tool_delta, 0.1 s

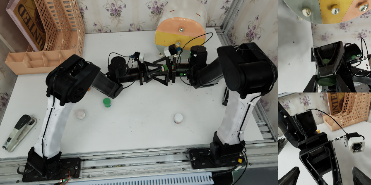R 62 599 486, -99 12 12, 15 24 96, 88. L 80 613 495, 98 0 22, 1 -100 -3, 30. Camera 718, -1 85 53, 100 1 0

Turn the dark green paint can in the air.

R501499501501500498501 L496514496499500489470
